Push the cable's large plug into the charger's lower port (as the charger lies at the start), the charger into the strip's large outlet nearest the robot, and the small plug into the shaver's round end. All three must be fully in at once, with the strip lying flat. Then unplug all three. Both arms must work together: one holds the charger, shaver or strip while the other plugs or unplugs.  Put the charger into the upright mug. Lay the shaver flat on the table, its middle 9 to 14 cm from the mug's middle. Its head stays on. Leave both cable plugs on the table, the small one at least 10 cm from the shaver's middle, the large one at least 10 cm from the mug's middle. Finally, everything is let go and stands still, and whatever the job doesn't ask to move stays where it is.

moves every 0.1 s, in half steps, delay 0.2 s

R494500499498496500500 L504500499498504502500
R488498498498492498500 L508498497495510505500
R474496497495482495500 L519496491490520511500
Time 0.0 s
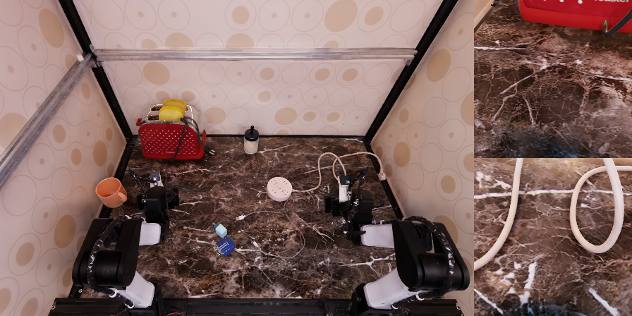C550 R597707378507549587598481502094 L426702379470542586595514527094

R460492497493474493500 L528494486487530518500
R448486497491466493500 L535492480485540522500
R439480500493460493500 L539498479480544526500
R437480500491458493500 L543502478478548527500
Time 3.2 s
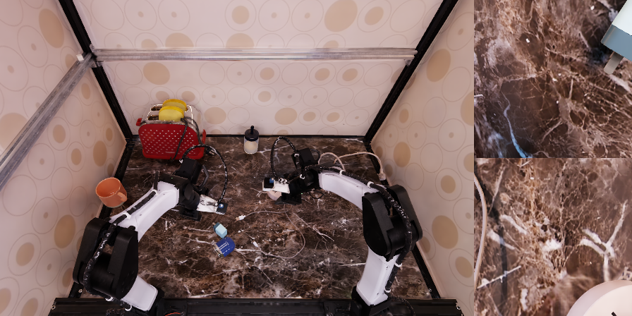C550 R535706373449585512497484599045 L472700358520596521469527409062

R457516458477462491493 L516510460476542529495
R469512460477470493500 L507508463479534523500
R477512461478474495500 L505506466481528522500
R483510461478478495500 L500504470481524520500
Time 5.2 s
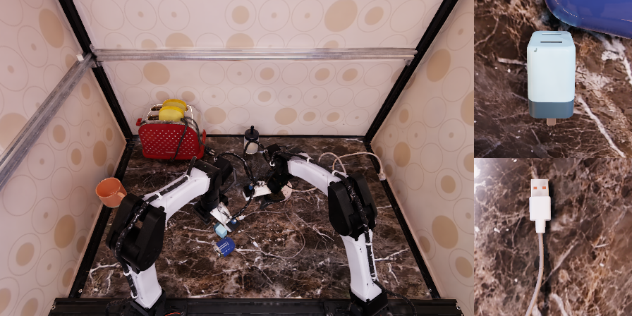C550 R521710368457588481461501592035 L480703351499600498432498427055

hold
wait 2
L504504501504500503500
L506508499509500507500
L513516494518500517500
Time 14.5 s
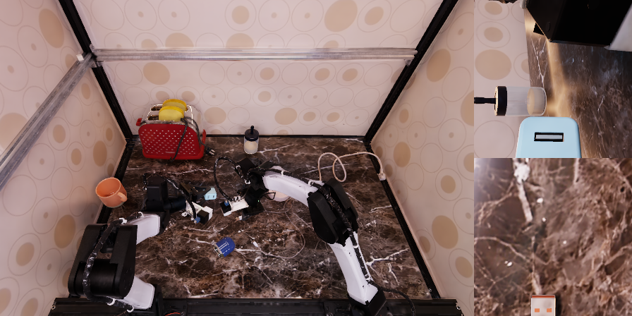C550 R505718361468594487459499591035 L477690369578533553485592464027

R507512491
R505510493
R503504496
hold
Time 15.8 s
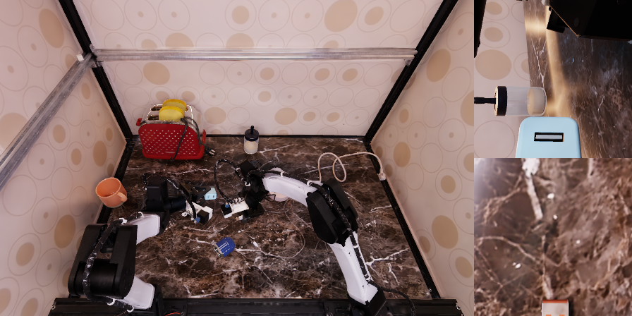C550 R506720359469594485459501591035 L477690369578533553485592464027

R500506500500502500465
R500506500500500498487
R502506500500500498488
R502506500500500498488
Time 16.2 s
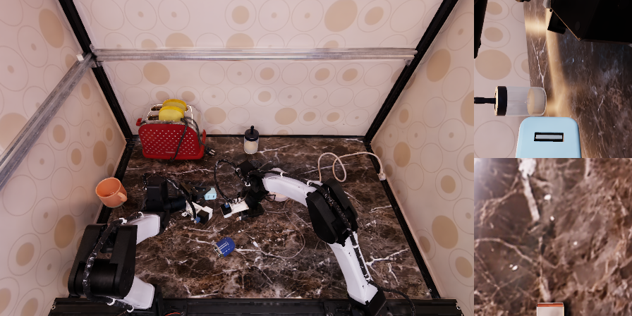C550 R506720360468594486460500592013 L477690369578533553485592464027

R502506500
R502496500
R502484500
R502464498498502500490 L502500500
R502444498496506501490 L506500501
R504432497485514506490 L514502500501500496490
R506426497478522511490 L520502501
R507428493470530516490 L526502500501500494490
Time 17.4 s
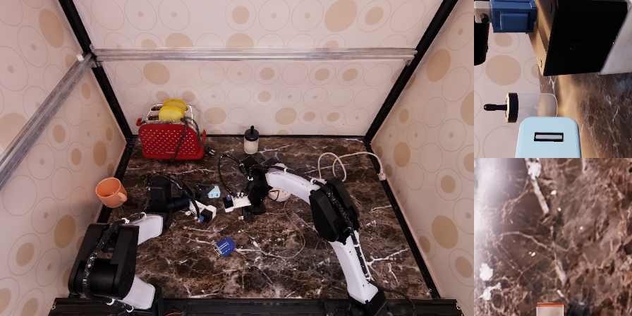C550 R509715358464590475476516596013 L481688370579529554487594468027

R504420482458540527490 L526516500497498494490
R504416482458540529490 L526514500499498492490
R504412484460540529490 L527514498499498492490
R502410488462540529490 L527518498497498494490
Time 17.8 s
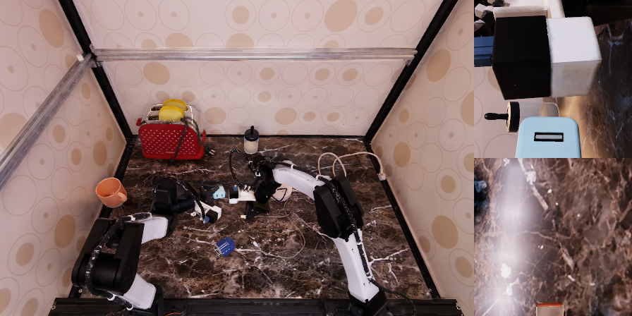C550 R511713356453581466493535593013 L485688370580527553490594468027

R501410492462542529490 L527514498499498494490
R499410496464542529490 L526514500499498494490
R498410498465542532490 L524514499499498494490
R498410502465542532490 L525516497499498494490
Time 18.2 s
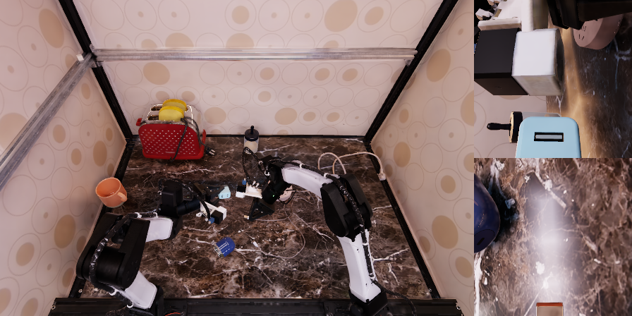C550 R513709353441570461509554584013 L490689369581524553492595469027

R498410502467542532490 L525514497499498494490
R499410506467542532490 L527514498499498492490
R499410506467542532490 L525514497499498492490
R499410510469540532490 L525514497499498494490
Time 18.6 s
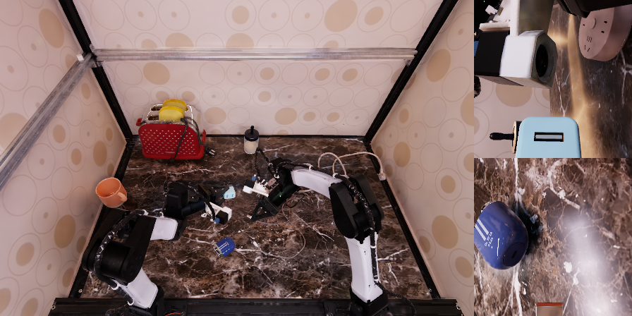C550 R515705351428558462521570568013 L494689369582521553494595470027

R499410510469540532490 L525514497499498494490
R500410512469540532490 L524512499499498494490
R502410514469540532490 L526514500499498494490
R502410516471540532490 L526510501499498492490
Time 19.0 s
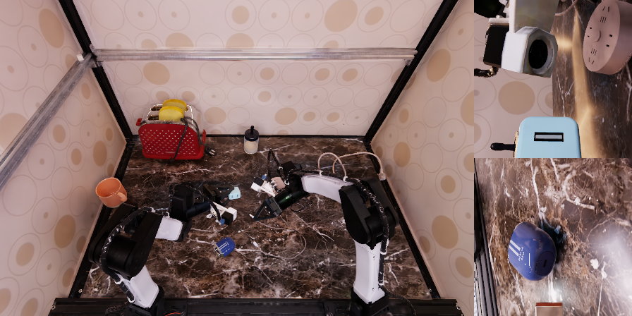C550 R517701349417546469529583547013 L499690369583519552497596471027

R504410519471540532490 L526506501501498492490
R504410519473540533490 L526504503503498492490
R503408523475538533490 L526500505503498492490
R505406523477538533490 L527500506503498490490
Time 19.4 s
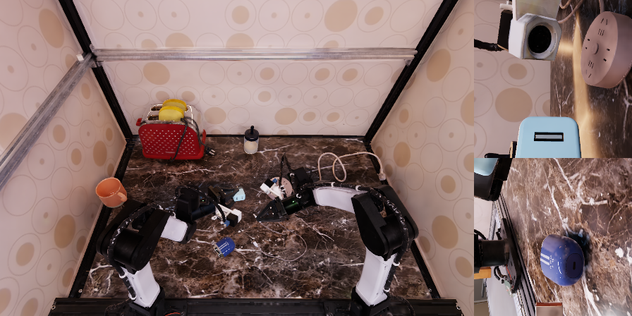C550 R519698346409535480531593521013 L503691368584517552499595470027

R505404525478538531490 L529498506503498490490
R502406529482538532490 L527498506503498490490
R499408536486540532490 L526498505503498492490
R494420542496538530490 L519496507505496493490
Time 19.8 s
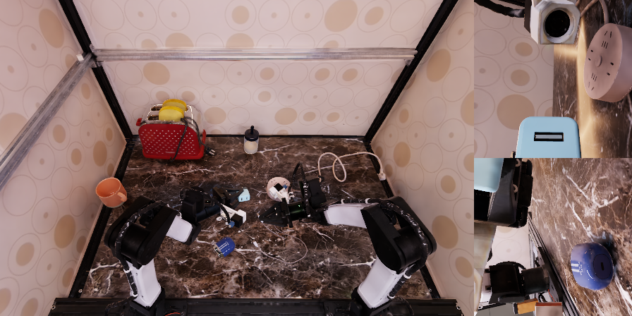C550 R520694345403525493525597495013 L507691368585515551501596471027

R490426545504534527490 L513498506503496494490
R488430547511530526490 L509502507
R487440539511524522490 L505502507
R490454533509522519490 L505504505
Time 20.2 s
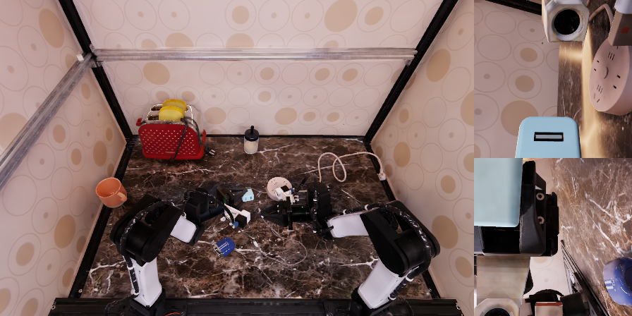C550 R520690349402516509515597482013 L509691368585512552503596472027

R490458529512522518490 L504506503
R493458525514516514490 L504506503
R495456520517510512490 L504506503
R500454518517506510490 L504506503
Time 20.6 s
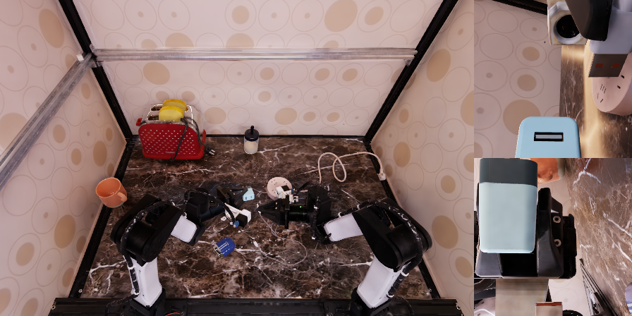C550 R518691351402513517509597477013 L510690368585512552503596473027

R500458514517504508490 L504506503
R500462512517502506490
R501464510517502506490
R501464510515502506490
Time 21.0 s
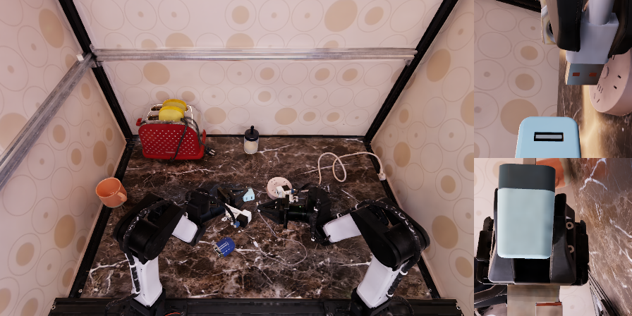C550 R518689352402511519507597477013 L510691369584512552504596472027

R501468508513502506490
R499474508512500504490
R499478506510500503490
R499486504
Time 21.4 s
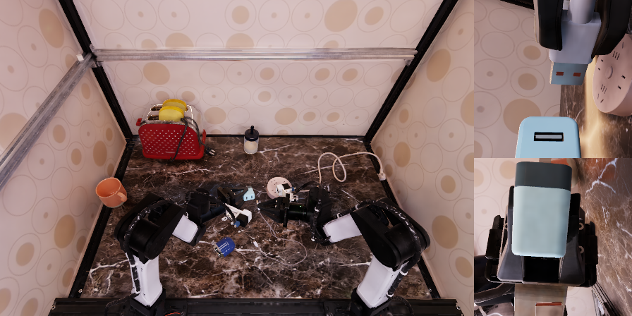C550 R518687353402508520505598482013 L510691369584511553505596473027

R500494500
hold
hold
hold
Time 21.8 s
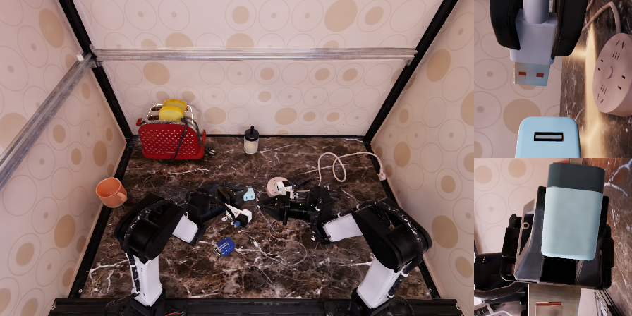C550 R518685354402507520504599485013 L510691369584511553505596473027

R496504503498498500490
R493508507
R490510511498496502490
R490520511496494501490
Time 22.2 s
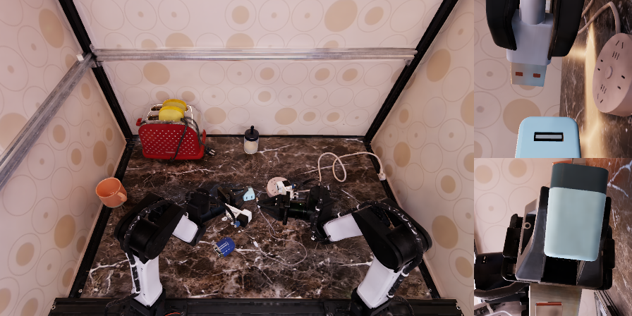C550 R517684354402506520503599486013 L510691369584511553505596473027

R490528511492494499490
R491530507490492499490
R494524503490494499490
R494524499490494499490
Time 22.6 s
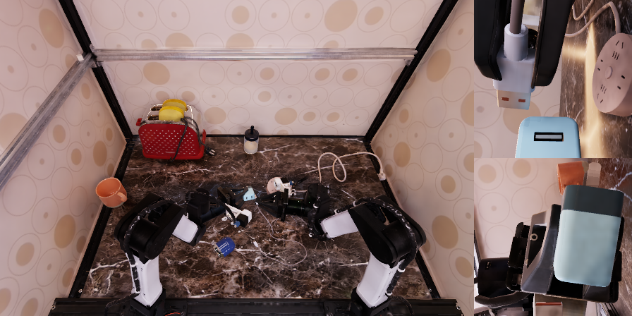C550 R516684356402505519502599488013 L510691369584511553505596473027

R497524496490496499490
R499522496490496499490
R498522498490498499490
R498522498490498499490
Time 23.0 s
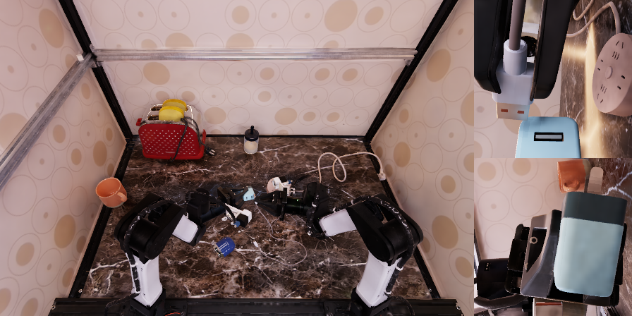C550 R515684357402505518502599488013 L510691369584511553505596473027

R498520498492498499490
R500510498
hold
hold
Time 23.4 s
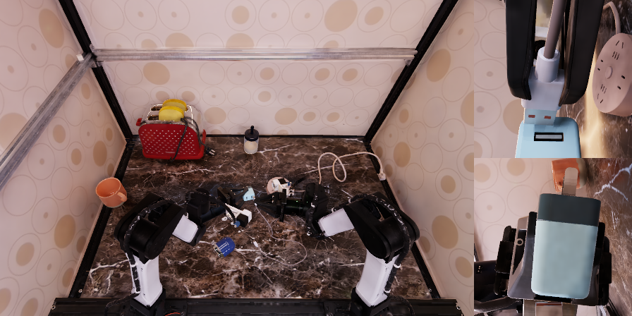C550 R515687357402506517503599484013 L510691369584511553505596473027

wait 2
R499502504
R499504510
R496506516
R495508520
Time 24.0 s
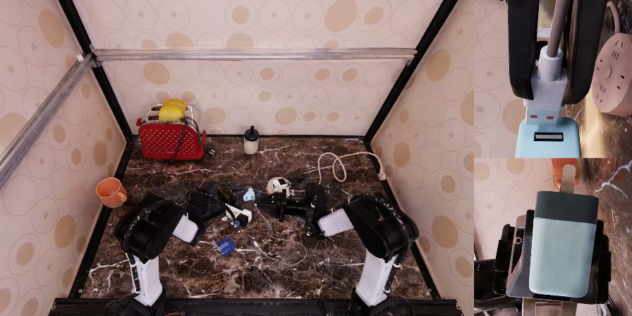C550 R515687357401506516503599484013 L510691369584511553505596472027

R498506514
R501504510
R503502508
R501502508
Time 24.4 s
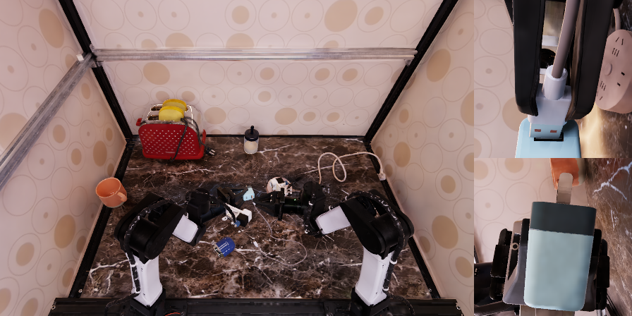C550 R514688358401506515503599484013 L510691369584511554505596472027

R499502508
R499502508
R497500508
R495500507
R495502505
R495502507
R497502508
R499502508
R499500510
R499500510
R499500508
R499500508
R499502508
R499502508
R499502508
R499502506 L503498496
R499502506 L503498496
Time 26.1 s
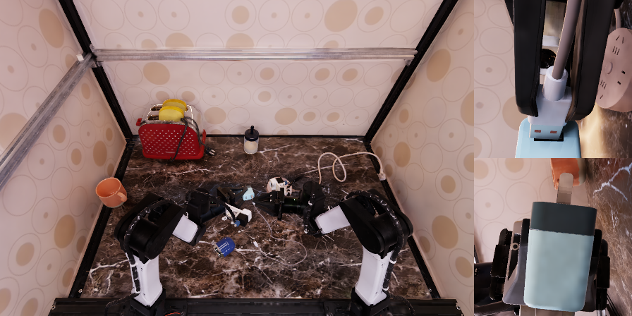C550 R514688358401505514503599484013 L509691370583511554505596472027

R501502506 L503498496
R501502506 L503498496
R501500504 L503498494
R510504534486504496490 L512498485500510498490
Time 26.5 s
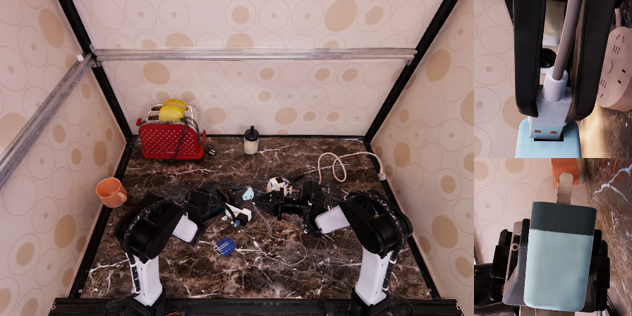C550 R514688358401505515503599484013 L509691370583512554505596472027

R518506561475504493490 L520498474500516498490
R515506554477504493490 L522498473500516498490
R526512562483516492490 L539496449500530498490
R535520567489530492490 L553496424501544496490
R535518567493534493490 L553496420501544496490
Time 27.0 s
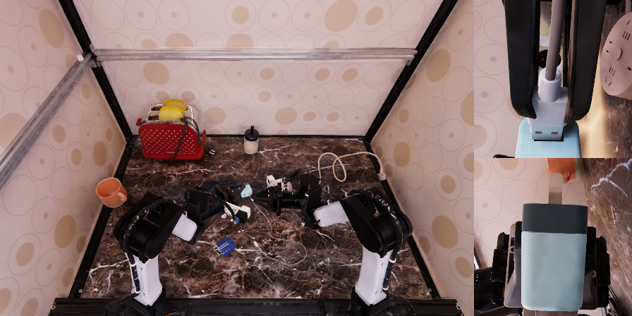C550 R512687361401508509506597477013 L508691372581511558506596473027

R540516578497540494490 L561490409503552494490
R543518586497544492490 L568486400503558494490
R546518595497548492490 L571484393503562492490
R547520599497552492490 L574482387505564493490
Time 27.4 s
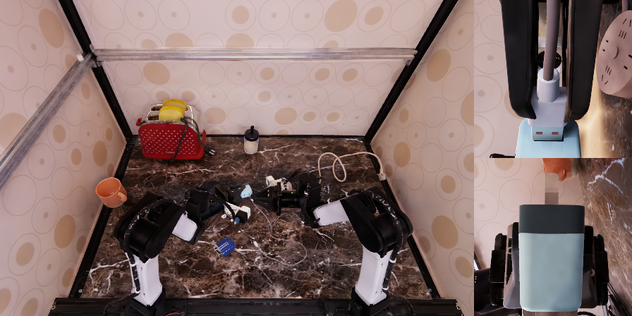C550 R512688361401509509507597475013 L508691372581512558505596473027

R548520605497554494490 L573482389505564493490
R552520610497556496490 L573482389505564493490
R555522614496558497490 L573480389505564493490
R555518614498558498490 L573476389505564491490
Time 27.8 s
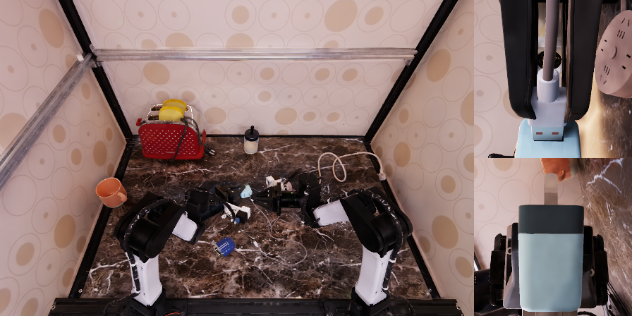C550 R512688361401509509507596474013 L508692372581513557505596472027

R555512614504560488490 L574474387507564491490
R557508613507560479490 L576470387508566489490
R557510613504560486490 L576470387508566489490
R555512612500558498490 L574470387508564489490
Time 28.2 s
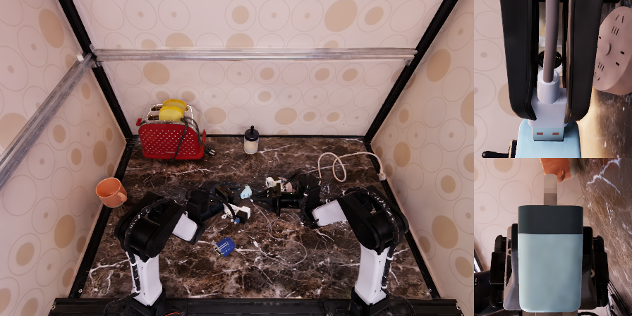C550 R512689361401509509507596473013 L508693372581514558505595471027

R555512612504560497490 L574472387507564491490
R556510610507560491490 L573472389507564491490
R556510608508560487490 L574472387507566491490
R556510608508560487490 L574472387507564491490
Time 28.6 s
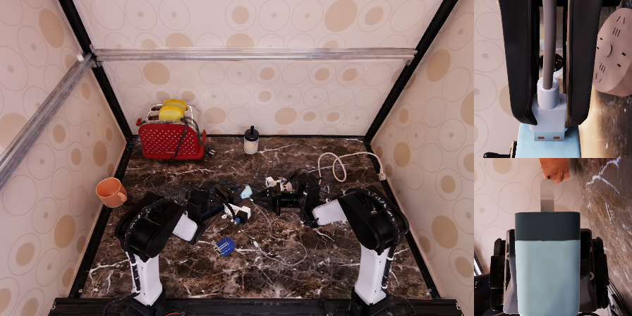C550 R512689362401509509506596471013 L508693372581513558505596471027

R556510608506560489490 L573472389508564489490
R556510608506560489490 L572472389506564489490
R556510608506560489490 L572472389506564489490
R556510608506560489490 L572472389506564489490
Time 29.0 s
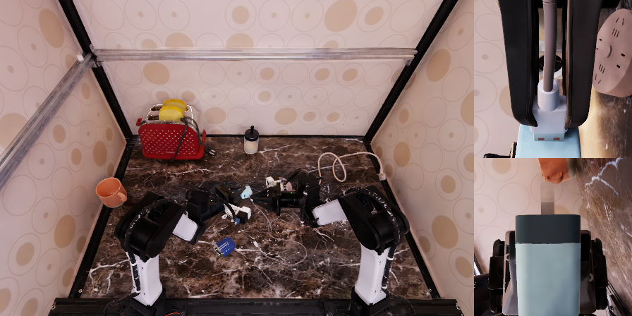C550 R512689362401510509507596472013 L508693372581514557504596471027

R556510608506560489490 L572472389506564489490
R556510608506560489490 L572472389506564489490
R546510595505550491490 L558478411505552493490
R537510582505542493490 L546486431503540494490
R527510570505532493490 L535492452501528496490
R518512559505524495490 L524498473500516498490
R518512559505524495490 L524498473500518498490
R527514570505534493490 L539494451501530496490
R534516579503540490490 L549490434501540496490
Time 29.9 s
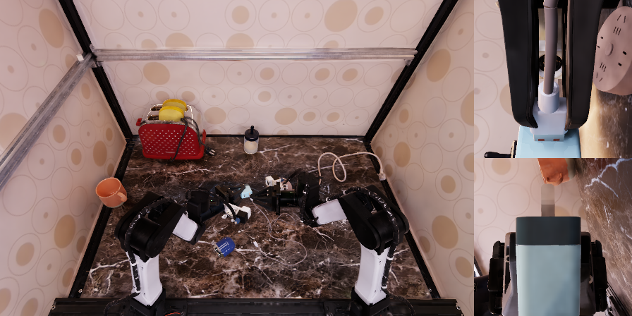C550 R512690363401510509507596473013 L507693373580514559505596472027

R537516584505544491490 L552488428501542494490
R540516590505548491490 L559486419501548494490
R543516599505552491490 L562484412503552492490
R545518603506554489490 L567482406503556492490
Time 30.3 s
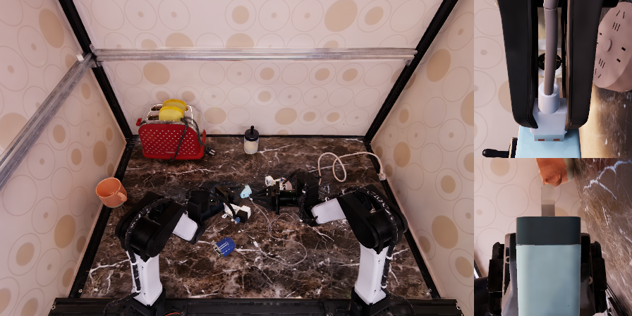C550 R512690363401510509507596472013 L507693373580514559504596471027

R548518607506556489490 L570480402503558492490
R550520612506560489490 L572480397503560492490
R551520614506560489490 L575478395503562490490
R549520614501558496490 L573478395503562490490
R549520616496556503490 L573478395503562490490
R549518614501558496490 L573478395503562490490
R552512612508560487490 L575472393505562491490
R554506610515562478490 L575466393508562489490
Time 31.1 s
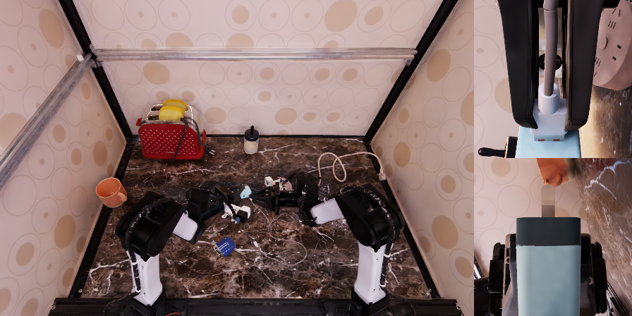C550 R512691364401508509506595470013 L507695373579516559503595469027

R554506608520564470490 L575466393508562489490
R554506610513562480490 L575466393508562489490
R552508612507560491490 L573468395508562489490
R550512612507558493490 L571470394506562489490
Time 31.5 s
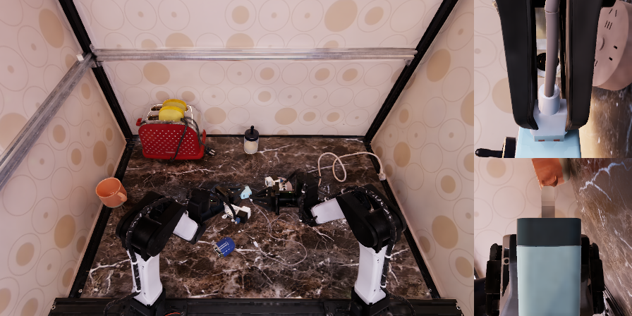C550 R512691363401512509509596472013 L507695373580515558504595470027

R550510612507558493490 L571470394506562489490
R550510612507558493490 L573470395506562489490
R550512612507558493490 L573472393506562489490
R550512612507558493490 L573472393506562489490
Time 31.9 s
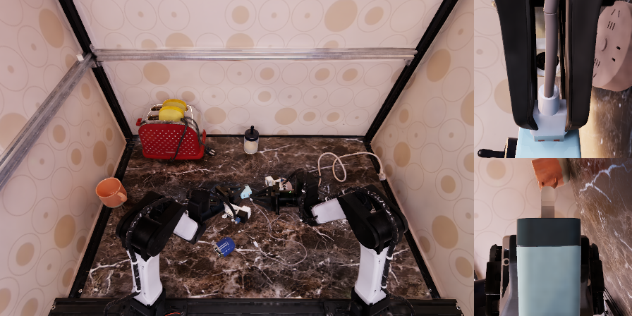C550 R512691364401512510509596472013 L507694373580515559504595470027

R550512612507558491490 L573472393506562489490
R550512610507558491490 L573472393506562489490
R550512610507558491490 L573472393506562489490
R542512596507546491490 L560478413503550492490
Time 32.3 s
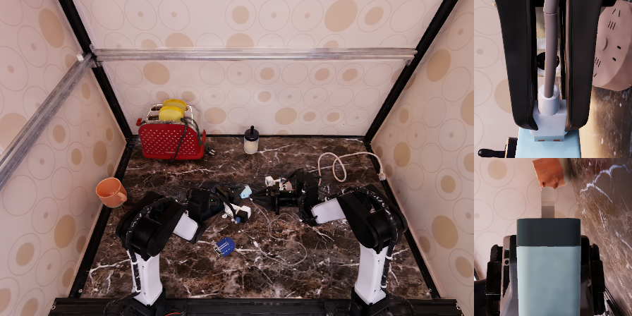C550 R512691364401511510508596472013 L507694373580515559504595470027

R533512583507536491490 L547484434503538494490
R527512572507524491490 L534492454501528496490
R519512557507514491490 L524498473500518498490
R529516572508524489490 L541492451501530496490
R537520584508536489490 L556490431501542494490
R539520582508538489490 L559490425501544494490
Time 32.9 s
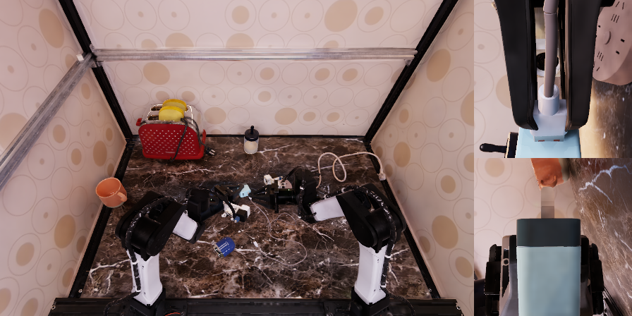C550 R511691365401512507510596473013 L506694375578515560504595471027

R542522592508546489490 L566488414501550494490
R547522601508550487490 L571484405501556492490
R550522608508554487490 L576482399503560492490
R552522612510556487490 L579480394503562490490
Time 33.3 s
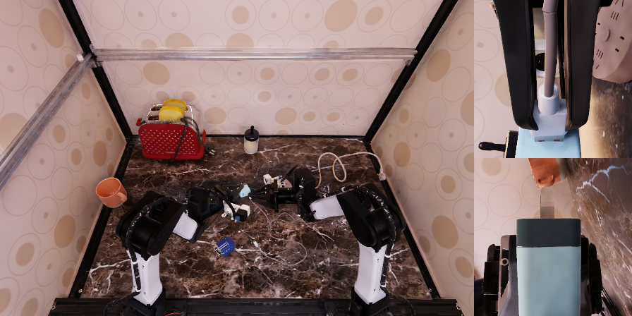C550 R511691365401513506511596473013 L506695375578516560504595470027

R551520614510556487490 L581478392503564490490
R551522614504554499490 L579478394503562490490
R549522614500552512490 L579476394503562490490
R549516614506554499490 L579474394505562491490
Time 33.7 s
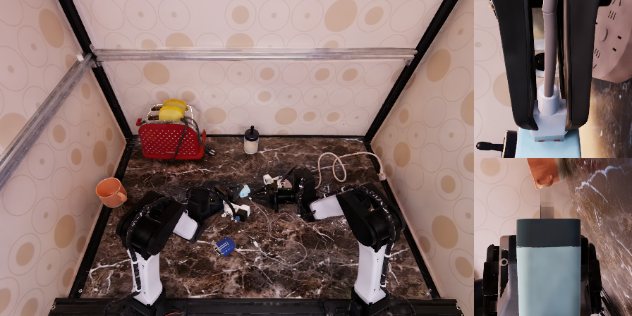C550 R511692365401513506511595472013 L506695375578517560504595469027

R552508612513558482490 L581468394506564489490
R552498610517564466490 L581458394508564485490
R554496610522566457490 L581458394508564485490
R552504612518562472490 L579462394508562487490
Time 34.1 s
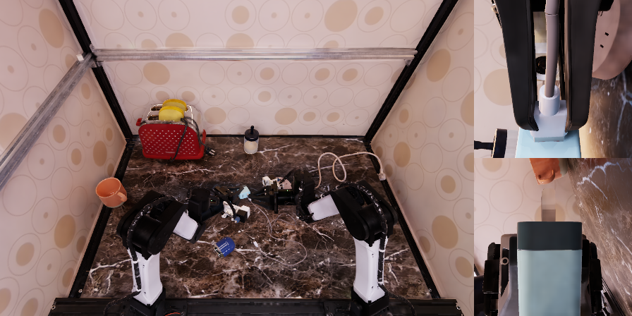C550 R511693365401512504510595471013 L506697375578519560502595468027

R550516612512558489490 L575472393506560489490
R548522611509556495490 L573480393503560490490
R548520611511556493490 L573478393503560490490
R548516609511556491490 L575476391503562490490
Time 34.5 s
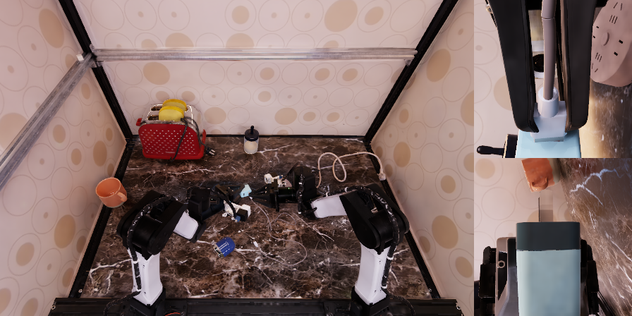C550 R511692366401515506513595473013 L507695375579516560504595469027

R550514608512556489490 L575474391505562491490
R550514608512556489490 L575474391505562491490
R550514608512556489490 L575474391505562491490
R550514608512556489490 L575474391505562491490
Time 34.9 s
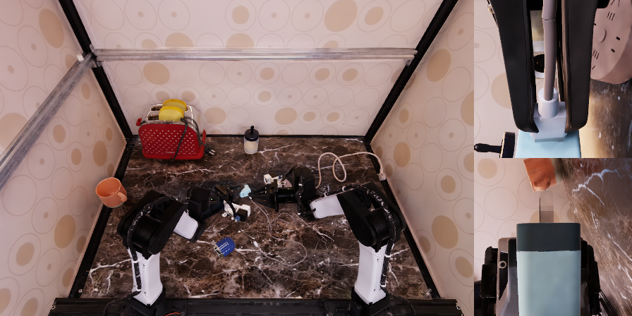C550 R511692366401515506512595472013 L507696375578517560503595469027

R550514608512556489490 L575474391505562491490
R545520617512552489490 L574478399503558490490
R544526625512548487490 L571482407501556492490
R544526625512548487490 L571482409501556492490
R546524625506550499490 L575480405503558490490
R548524622502552512490 L580478400503560490490
R549520618506556499490 L578476398503560490490
R551508616515560482490 L580468398506560489490
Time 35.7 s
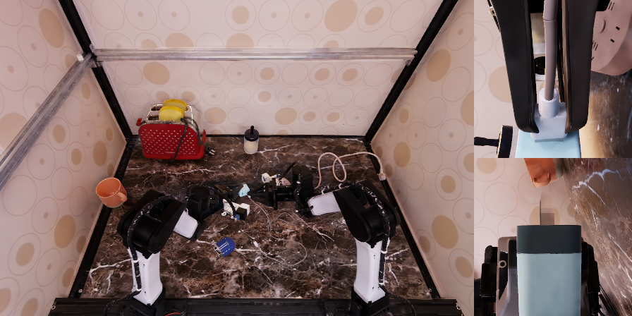C550 R510694368401511501510595471013 L505697376577519561503594467027

R553498614521564464490 L582458398510562485490
R555496614526566455490 L580458398510560485490
R553504616520564470490 L578462398508560487490
R549514616512560489490 L576472397504560488490
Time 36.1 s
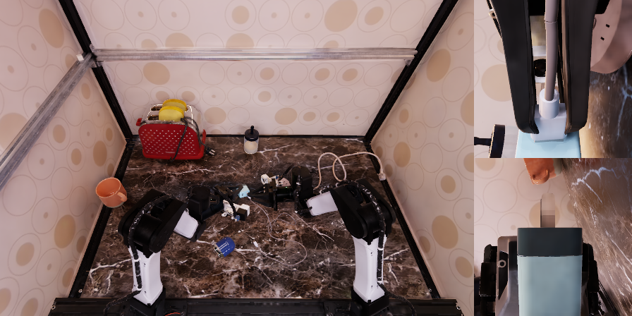C550 R511694368401514502513595473013 L506697376577518561503595468027

R545522617503556506490 L574480397501560492490
R545524617500556518490 L574480397501560492490
R547518613508558501490 L577476395503560490490
R554510612517562480490 L581466394506560487490
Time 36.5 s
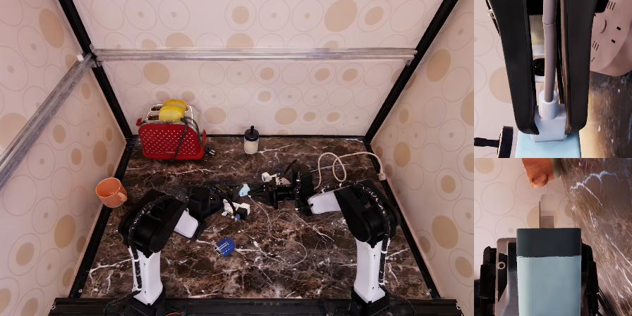C550 R510694368401512501511595471013 L505698377577519561503594467027

R554506610515564476490 L583460394508562485490
R554506610515564476490 L581462394508562485490
R552512610513562480490 L579468394506562487490
R552514610513562482490 L579470394504562488490
